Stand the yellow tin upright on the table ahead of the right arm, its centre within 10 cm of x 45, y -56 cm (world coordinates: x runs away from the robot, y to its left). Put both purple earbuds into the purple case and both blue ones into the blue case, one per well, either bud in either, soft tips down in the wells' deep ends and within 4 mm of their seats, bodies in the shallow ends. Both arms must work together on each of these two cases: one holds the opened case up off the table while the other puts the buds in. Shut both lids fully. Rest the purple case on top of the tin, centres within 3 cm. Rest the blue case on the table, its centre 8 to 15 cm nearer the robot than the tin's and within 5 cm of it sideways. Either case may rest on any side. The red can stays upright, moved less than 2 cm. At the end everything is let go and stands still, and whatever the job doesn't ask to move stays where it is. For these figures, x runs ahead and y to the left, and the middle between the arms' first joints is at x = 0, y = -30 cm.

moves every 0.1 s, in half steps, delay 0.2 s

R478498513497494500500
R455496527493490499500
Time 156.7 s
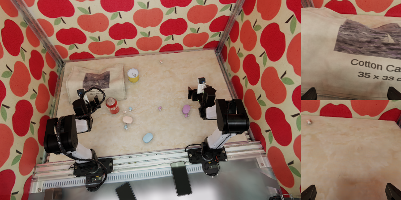C561 R567727401490538592599494514092 L401729381483543589598498520093

R434492543489484501500
R421490551487482500500
R428500546483484498500
R428508538480486499500
R426510537477488499500
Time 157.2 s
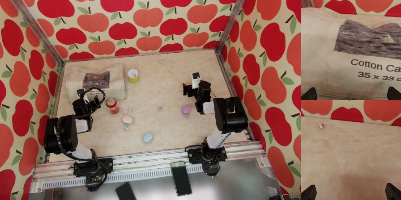C561 R557724407481540590597494523092 L401729381483543589598498520093

R423508537477488499500
R422504538476488498500
R423504534477490496500
R423506531477490496500
R421508527476490495500
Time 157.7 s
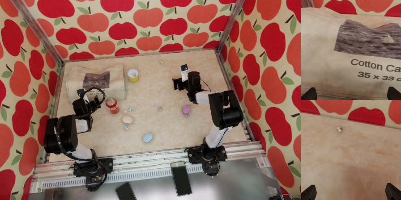C561 R541722416471548583594496535092 L401729381483543589598498520093

R422508525476492495500
R421504524476492495500
R419504520477492493500
R421504519477492493500
R420506516475492492500
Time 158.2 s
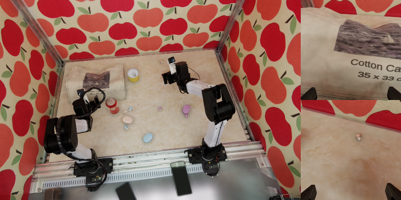C561 R523719423465557575590498544092 L401729381483543589598498520093

R420506513475492492500
R420506510477492490500
R427510505477494490500
R426512502477494490500
R425514501476494488500
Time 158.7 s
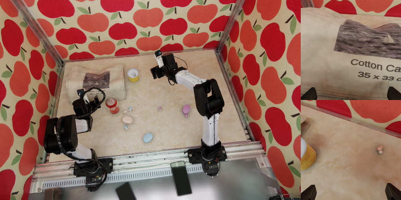C561 R505716429461564566586499552092 L401729381483543589598498520093

R439514500479496490500
R435516496481494489500
R433518492481494489500
R449518495482496490500
R444522486484496491500
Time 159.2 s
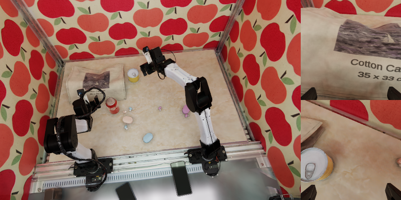C561 R490714431460571558582500557092 L401729381483543589598498520093

R446524483484496488500
R455522488487496491500
R456524483488496492500
R467528477488496492500
R468526483490498494500
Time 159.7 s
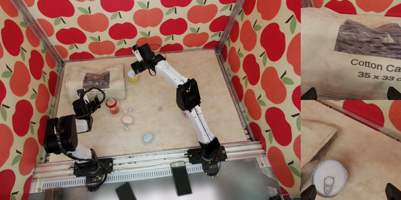C561 R477714432458574553579501561092 L401729381483543589598498520093

R469522484492498493500
R473524485494498495500
R482526484494500495500
R486528485494500495500
R485526490
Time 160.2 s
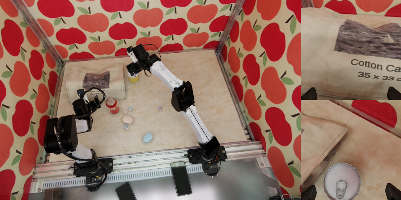C561 R471715430458576550577501564092 L401729381483543589598498520093

R482524493
R481522491498500499500
R485518493
R490516494
R494516498
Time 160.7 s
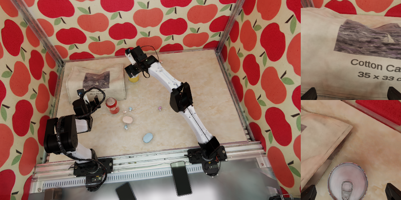C561 R468718428458577548576501565092 L401729381483543589598498520093

R496512499
R496512499
R496508499
R496506499
R497504500
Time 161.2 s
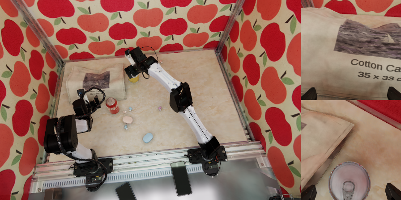C561 R468719427459578548576501565092 L401729381483543589598498520093

R499506502
R502506501
R502506501
R500504500
R500504500
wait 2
R500496500
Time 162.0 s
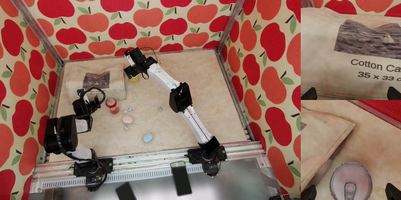C561 R467720427459578548576501565092 L401729381483543589598498520093

R500494500
R500496500
R498518506
R495542509
R495560509
R496572507
R496562507
R496550507
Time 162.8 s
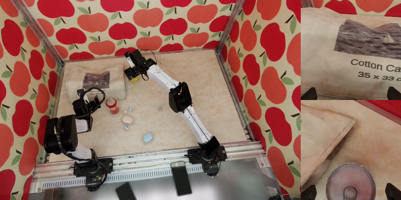C561 R467725428459578547576501565092 L401729381483543589598498520093

R496540507
R498534506
R496518507
R498510506
R499504504
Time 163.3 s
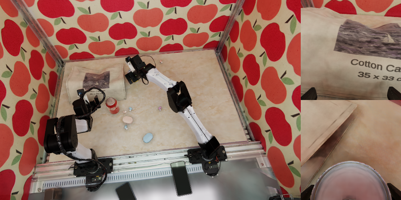C561 R467735428459578547576501565092 L401729381483543589598498520093

R502506501
R503508500498500499495
R503508500498500499495
R503504500498500499490
R503504500498500499490
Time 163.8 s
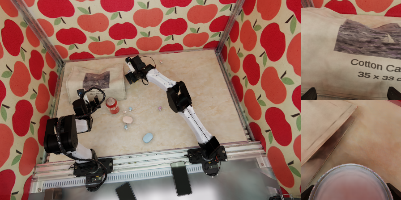C561 R466736428459577548576501565089 L401729381483543589598498520093

R503504500498500499490
R503504500498500499490
R501502498500500500490
R500500500500500500490
R500500500500500500495
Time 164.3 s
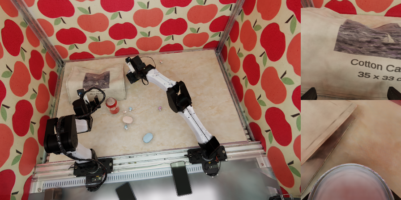C561 R466736428459578548576501565075 L401729381483543589598498520093

R500500500500500500495
R503474500500502500495
R506450500500502500505
R531436501500518497500
R553422503501532498500
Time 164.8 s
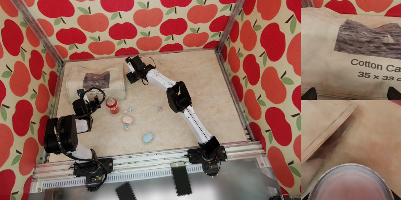C561 R466736428459578547576501565075 L401729381483543589598498520093

R574414506506542500500
R592406500507550498500
R577406506510540501500
R578398514517542504500
R580394514522544506500
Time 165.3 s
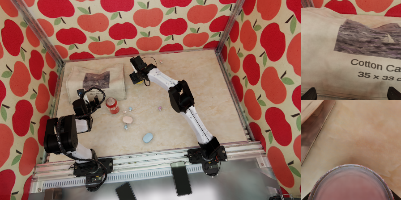C561 R476736425473583548586498551075 L401729381483543589598498520093

R565392514523538507500
R569388518528540508500
R574386519532544512500
R565390517531538511500
R571388519535540512500
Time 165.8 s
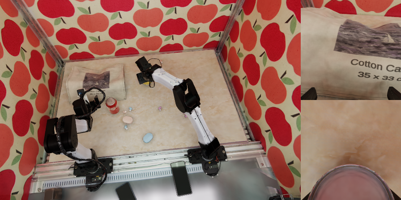C561 R491734423489585552595493532075 L401729381483543589598498520093

R574388522539542513500
R567396518536538510500
R572398517538540511500
R576402519541542511500
R573408513536540510500
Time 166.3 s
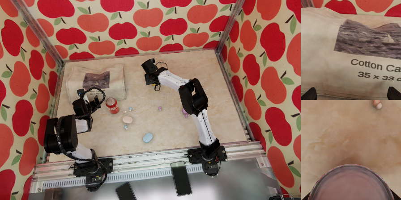C561 R505732420503582558599489511075 L401729381483543589598498520093

R578410514536542510500
R580412514538542511500
R581416507536540510500
R585422502532542512500
R585426502529542512500
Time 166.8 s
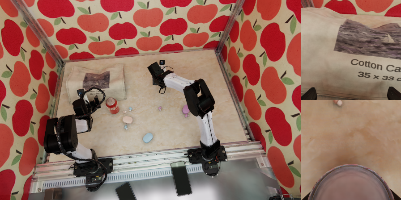C561 R519732417516578561599488490075 L401729381483543589598498520093

R586432498528542514500
R583438495524540512500
R573442495521536513500
R561444497519530511500
R551446496516526509500
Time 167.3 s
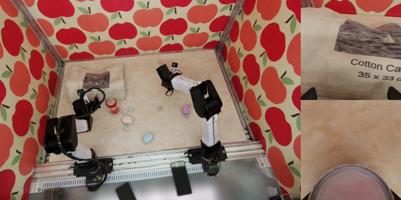C561 R534733413526577558595490471075 L401729381483543589598498520093

R538444499516520506500
R530448499515516507500
R527450497513514506500
R527452497513512506500
R524452500512512505500
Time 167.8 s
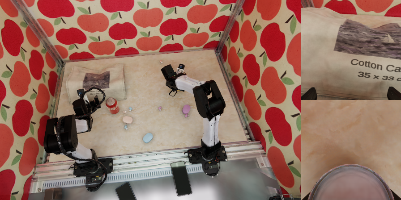C561 R542734410530578554591494458075 L401729381483543589598498520093

R521454500512510508500
R520454501512510508500
R520456499512510508500
R514452502513508506500
R510452504512506505500
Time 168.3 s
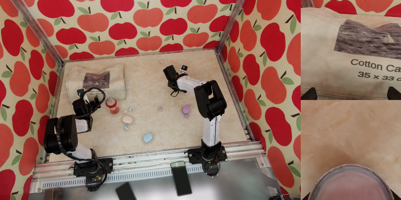C561 R545735409532580551589495454075 L401729381483543589598498520093

R507452504512504505500
R507452504513504503500
R506452505513504503500
R507452504513504503500
R506454505511504502500
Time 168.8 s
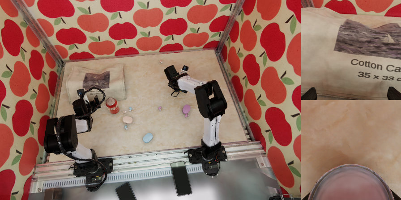C561 R546735408532580551588496452075 L401729381483543589598498520093

R505464507509502502500
R505480504
R505494504
hold
hold
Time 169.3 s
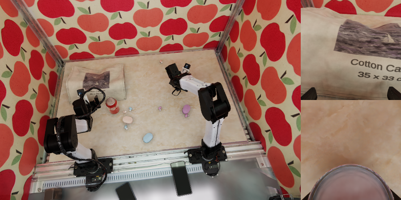C561 R547730409530578554587500451075 L401729381483543589598498520093

R500498503
R500498503
R500498503
hold
hold
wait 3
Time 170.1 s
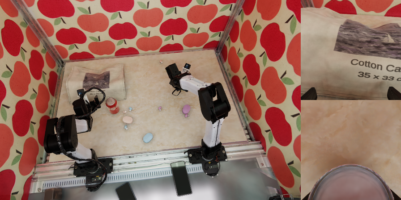C561 R547729409531578554587499451075 L401729381483543589598498520093

R497508503
R497516503
R499520504
R497526503
R499532502
R500536500
R501542496
R502550494
R502548491494500498500
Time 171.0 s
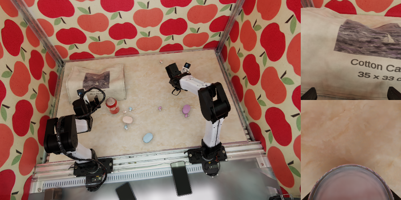C561 R546729410530577557587502451075 L401729381483543589598498520093

R502542491494500498500
R502536491
R502532494
R502532494
R502534491
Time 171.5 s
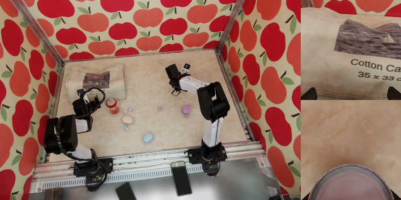C561 R546731410530577556587502451075 L401729381483543589598498520093

R502530491
R501520493
R498506499
R497498503
hold
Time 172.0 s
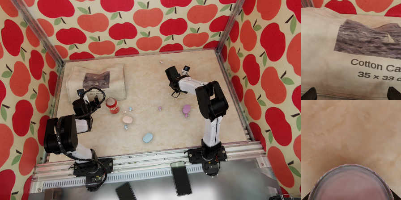C561 R547735409531578554587499451075 L401729381483543589598498520093

hold
hold
hold
R500498500500500500517
R500498500500500500517
R500500497500500500511
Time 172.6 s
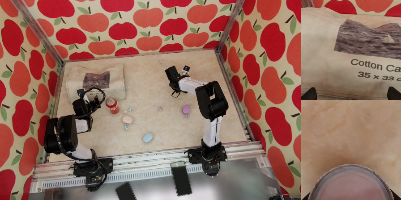C561 R547735409531578555587500451078 L401729381483543589598498520093

R498502496
R500504494
R500504494
R500476494
R500448494
R502422489498502506495
R502398486501506514495
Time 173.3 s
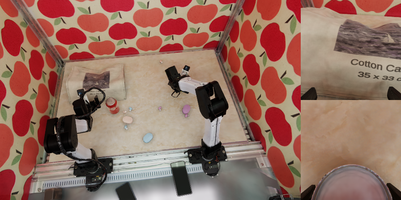C561 R547735410532577556587500450091 L401729381483543589598498520093

R508408467501514527491
R512430447497520537493
R518462431489526543491
R517482419486528546494
R515502410481530547491
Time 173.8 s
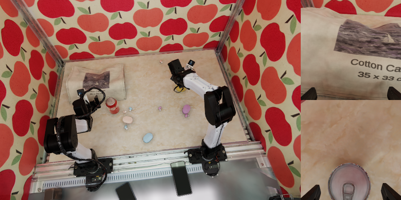C561 R548718407528578556583510445079 L401729381483543589598498520093

R513514403476530546493
R511518404475532544490
R510522403475534544494
R508528402473534543494
R506530402472534542500
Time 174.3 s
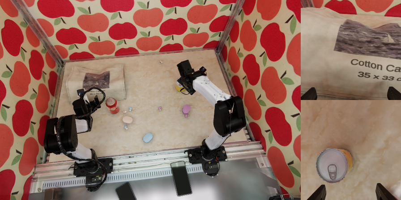C561 R553716393517587546566524429064 L401729381483543589598498520093

R505532406472536542500
R501532413473534537500
R496526431478526529500
R494522439479522527500
R495520445482522524500
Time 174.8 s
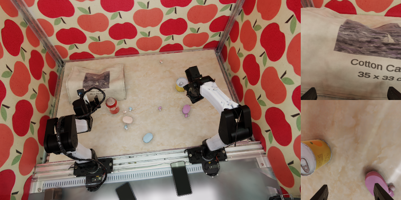C561 R556721379506595532543526414060 L401729381483543589598498520093

R498520448483520522500
R495516454486516519500
R494516461486512517500
R495516466487510515500
R495518466488510514500
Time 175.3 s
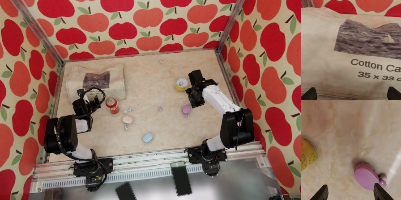C561 R556724372499597526530525408060 L401729381483543589598498520093

R496520465488510514500
R496518468490508512500
R495512475492508512500
R493506481495504509500
R492504485496502507500
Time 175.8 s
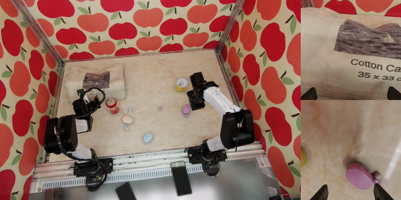C561 R557727369496598521524521405060 L401729381483543589598498520093

R492502488496502507500
R493502486496502507500
R493502486495500506500
R495502488496500505500
R498502490
